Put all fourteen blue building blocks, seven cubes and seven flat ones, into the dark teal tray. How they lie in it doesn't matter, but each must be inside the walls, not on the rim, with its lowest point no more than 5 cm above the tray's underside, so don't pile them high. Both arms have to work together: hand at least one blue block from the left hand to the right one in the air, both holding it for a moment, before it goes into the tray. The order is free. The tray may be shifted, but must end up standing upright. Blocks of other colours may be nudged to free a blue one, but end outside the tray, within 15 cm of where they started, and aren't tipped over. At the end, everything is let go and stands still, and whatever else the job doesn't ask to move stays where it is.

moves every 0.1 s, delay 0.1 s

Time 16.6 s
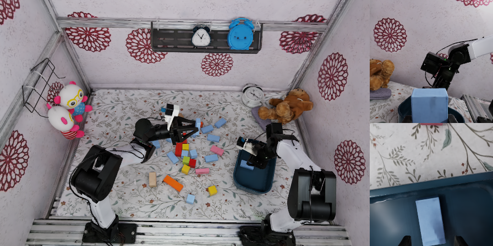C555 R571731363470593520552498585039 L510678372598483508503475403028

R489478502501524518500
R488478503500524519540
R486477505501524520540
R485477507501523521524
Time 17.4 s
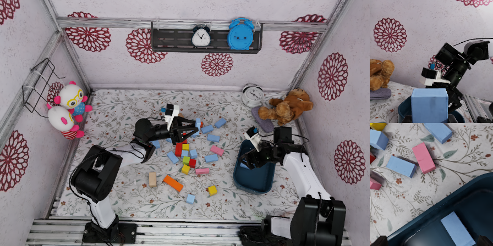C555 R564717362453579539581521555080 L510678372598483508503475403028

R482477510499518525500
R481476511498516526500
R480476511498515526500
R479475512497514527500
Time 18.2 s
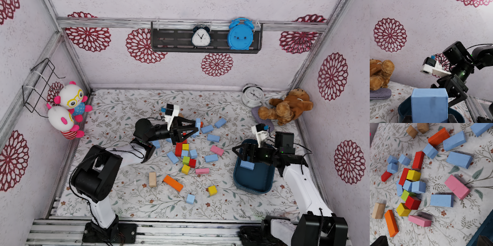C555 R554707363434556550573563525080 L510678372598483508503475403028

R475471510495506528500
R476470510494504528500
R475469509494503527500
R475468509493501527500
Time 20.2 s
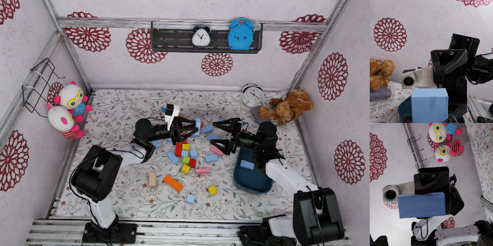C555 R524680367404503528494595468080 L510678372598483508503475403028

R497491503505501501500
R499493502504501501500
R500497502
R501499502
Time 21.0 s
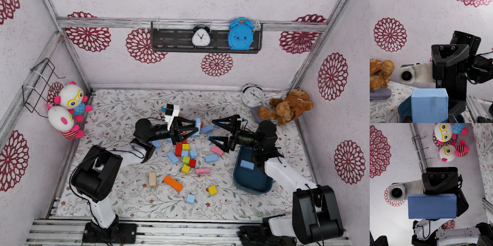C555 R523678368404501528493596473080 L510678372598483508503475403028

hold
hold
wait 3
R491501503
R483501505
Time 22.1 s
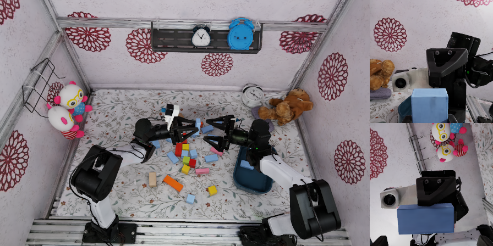C555 R518679369404502528494596471080 L510678372598483508503475403028

R489495506
R493495505
R494496505
R493496504
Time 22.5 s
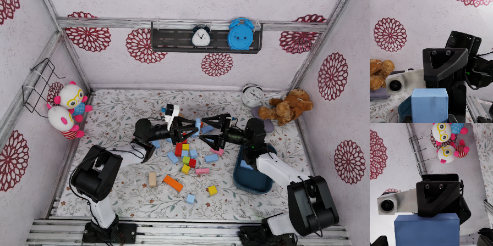C555 R514679370404502528494596471080 L510678372598483508503475403028

R491496504
R491496504
R494496503
R497496502
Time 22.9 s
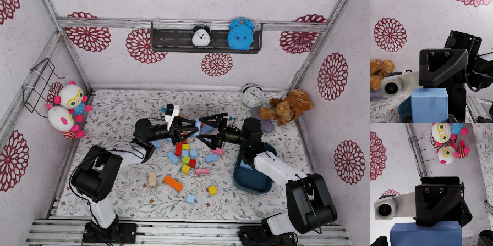C555 R511679371404502528494596471080 L510678372598483508503475403028

R499495502
R500495501
R500495501
R500495501
R500496501502500500494
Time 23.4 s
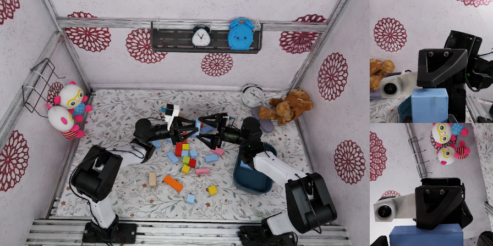C555 R511679372404502529493596471080 L510678372598483508503475403028

R500497500501500500494
R500499500501500500487
R500500500501500500487
R500500500501500500487
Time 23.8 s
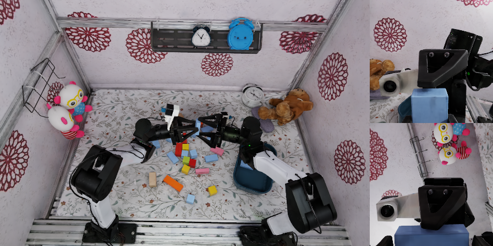C555 R511678372404502529493596472068 L510678372598483508503475403028

R500500500501500500487
R500500500500500500490
R500500500500500500493
R500500500500500500494
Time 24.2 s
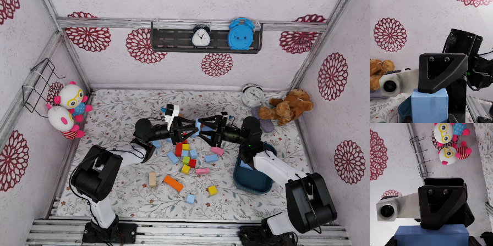C555 R511678372404502529493596472059 L510678372598483508503475403028

R500500500500500500494
R500500500500500500504
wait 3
L500500500500500500521
L500500500500500500521
L500500500500500500513
hold
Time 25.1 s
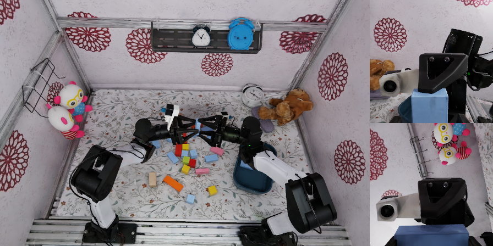C555 R511678372404502529493596472059 L511678372598483508503475403048

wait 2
R513504496503502497500 L490503499
R526507492506504494500 L480506498499498501500
R532513488511506489500 L475512496496495504500
R535517487514508485500 L472515496493492506500
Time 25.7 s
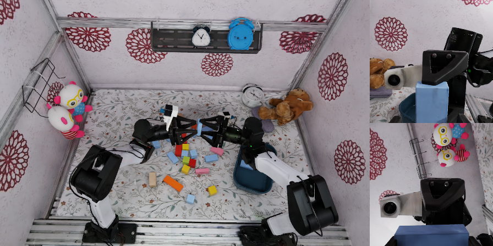C555 R516679371406504533496598479059 L507682373598486511506472404048

R529522486515507481500 L476510494494491507500
R526529488514507478500 L480511496494490509500
R526533490512507476500 L483517500492489510528
R526535491512506475500 L484523502491489512528
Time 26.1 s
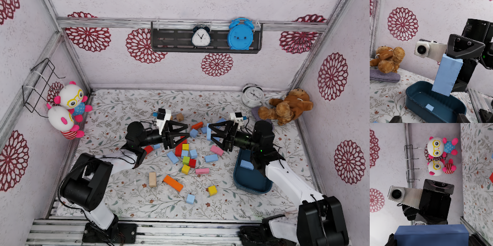C555 R522680368409512539511599495059 L501684371598492518514468406055

R525536491511505474500 L485527503490489513514
R524535490511504473500 L486527502491489514500
R524533490510502473500 L486527501491489515500
R524529490510500473500 L487526500492490516500
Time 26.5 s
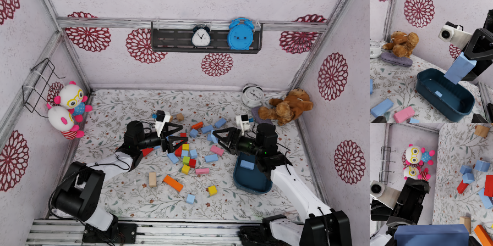C555 R529688365417529547537592509059 L498690372596507528529463412075

R524525490510499472500 L488526500492490516500
R522521490511497472500 L489526500492491516500
R522519489511495472500 L490522500493492517500
R522520489510494473500 L491517500494494517500
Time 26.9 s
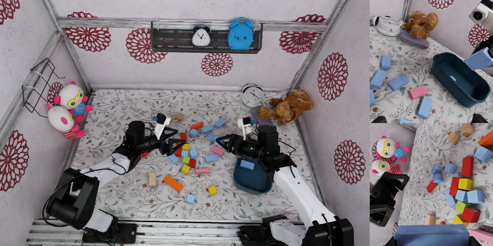C555 R534694363425545549560577520059 L494700373590526536544461419075

R523521489508492473500 L493512499496495517500
R523520489507491473500 L494512498496496517500
R522518488506490473500 L493514497496496517500
R521520488505489473500 L493514497496497517500
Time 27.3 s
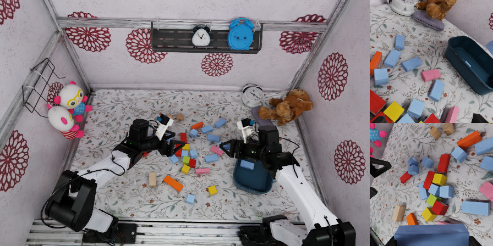C555 R539698362434557548574560531059 L493704374583540538552464423075

R522523487503487474500 L492514497496497517500
R521524487501486474500 L493514498496498517500
R521523487500485475500 L493516498495499518500
R521522486499484475500 L493519498494499518500
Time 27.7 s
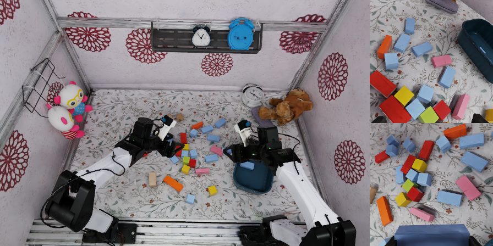C555 R544703360444570544582537544059 L492708374575554539560471425075

R521522485499483476500 L492521497493500519500
R521522485498482477500 L491521496493500519500
R521523485496481478500 L491520496493501519500
R521522485495480479500 L491520496494501519500
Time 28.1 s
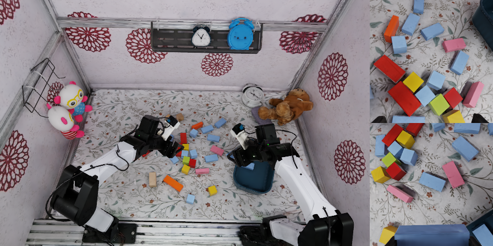C555 R549709358456583536578515561059 L490714374562570535565479427075

R521522484495479480500 L491520495494502518500
R520522483494479481500 L491520495493502518500
R519523483493478482500 L491519495493503518500
R519523483492477483500 L491518496493503518500
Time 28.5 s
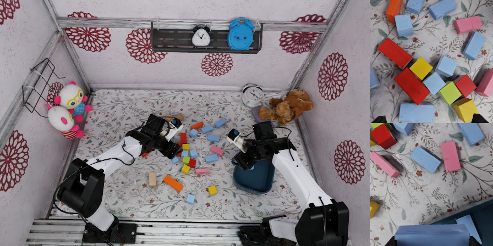C555 R553714356465590527567503575059 L489720374552580531567486427075

R518524483491477484500 L491518494493504518500
R518525482490477485500 L490519494493504518500
R519532482491480487500 L490520494493505518500
R519537482491483490500 L489519493493505517500
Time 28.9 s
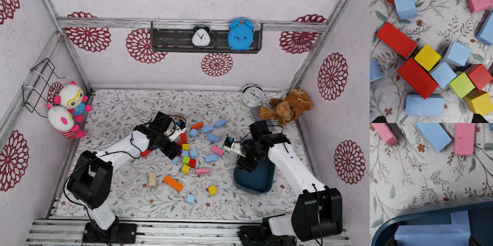C555 R557721355475596516547498588059 L487725375538589525566493425075

R516532482492489493500 L491514493494504513500
R512533482492494496500 L491510493495503511500
R508530485494497498500 L493507494495503508500
R507529486494499500500 L495506495496503507500
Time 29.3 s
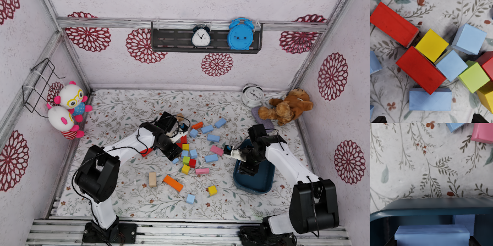C555 R561729353481598511535497593059 L485730374528594520564498423076

R506527487494501500500 L496506494496502506500
R505522488494502500500 L496505494496502506500
R504519487494502500500 L497503494497502505500
R504517486494502500500 L497502495497502504500
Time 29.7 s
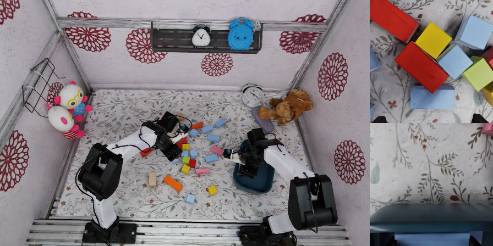C555 R561735354481598511534496594059 L485732374524595518562499422076

R505518485494502501500 L497503495497501504500
R505518484493502501500 L497503495497501503500
R505518484493502500500 L498503495497501503500
R504515483493502500500 L498502495497501503500
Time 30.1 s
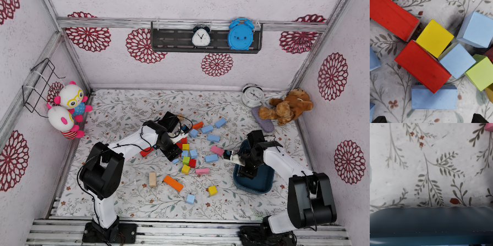C555 R562738354481598511534495594059 L484732374522596518562500421076

R503512483493502501500 L498501495497501503500
R503509483492502501500 L498501495497501502500
R503508483492502501500 L499500495498501502500
R503508482492502501500 L499501495
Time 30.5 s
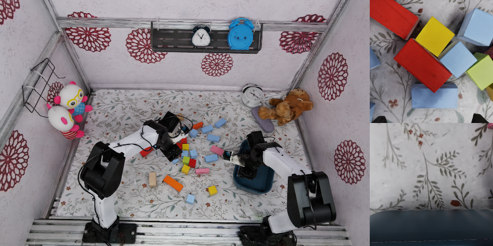C555 R562740354481598512534495594059 L484733374520597516561500421076

R503508482492502501500 L499500497
R502507484493502501500
R501505487494502501500
R500502492496501501500
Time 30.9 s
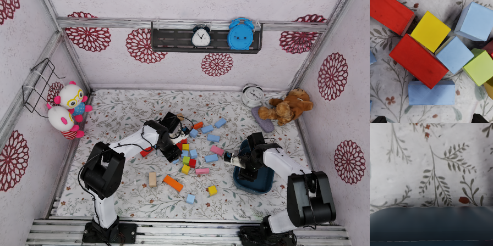C555 R563741351482598509535498594059 L484733373520597515561500421076

R499501495
R499500497
hold
hold
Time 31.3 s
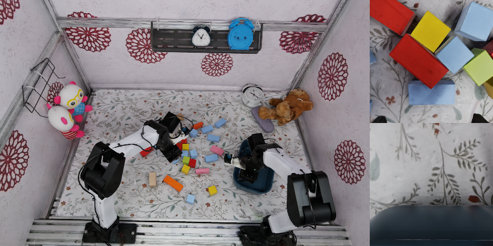C555 R563742350481598506535501594059 L484733373519597515561500421076

hold
hold
R500500501500500500514
R500500501500500500512
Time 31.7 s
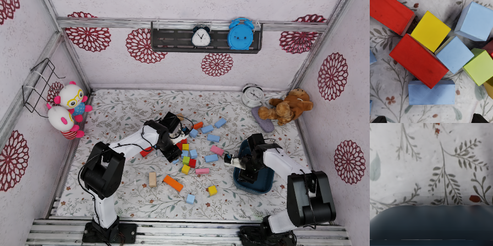C555 R563742350481598506535501593060 L484733373519597515561500421076

R500500501500500500507
hold
hold
hold
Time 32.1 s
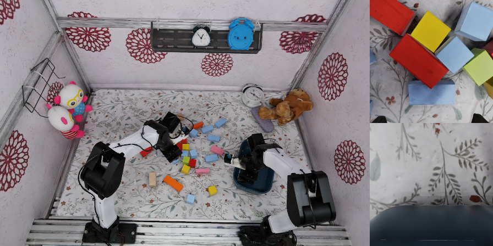C555 R563742350481598506535502593070 L484733373519597515561500421076

R500483501501501500500
R500466501
R499446505502505501500
R498432509504507502500
R496434517503510503505
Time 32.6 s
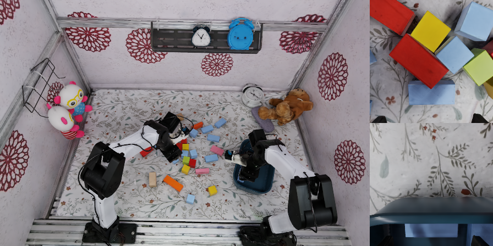C555 R562733351480598507537501593070 L484733373519597515561500421076

R494441523501511503505
R492464531499511503500
R491485535498511503500
R491499535498510502500
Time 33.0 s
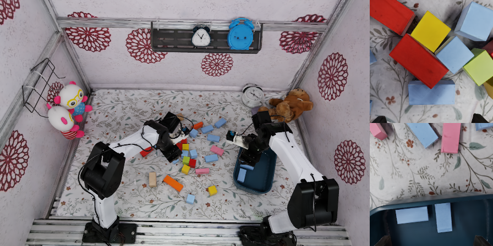C555 R560715362478597514546498589074 L484733373519597515561500421076

R490503538500510502500
R488502544503509503500
R487504547505509503500
R486506549506509503500
